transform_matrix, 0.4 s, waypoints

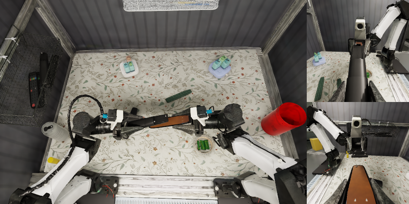R 215 -41 243, -3 100 4, 100 3 4, 35. L 206 91 251, 9 -100 2, -100 -9 -3, 33. Camera -1 -3 868, 42 7 -90, 2 -100 -6
right matrix: -0.036 0.999 -0.030 0.215 -0.044 0.028 0.999 -0.041 0.998 0.037 0.043 0.243; gripper: 0.035
left matrix: -0.030 -0.995 0.090 0.206 0.015 -0.091 -0.996 0.091 0.999 -0.029 0.017 0.251; gripper: 0.033

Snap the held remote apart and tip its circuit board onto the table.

right matrix: 0.302 0.948 -0.104 0.193 0.081 0.084 0.993 -0.042 0.950 -0.308 -0.051 0.190; gripper: 0.000
left matrix: 0.061 -0.941 0.333 0.217 -0.075 -0.337 -0.939 0.140 0.995 0.032 -0.091 0.265; gripper: 0.000
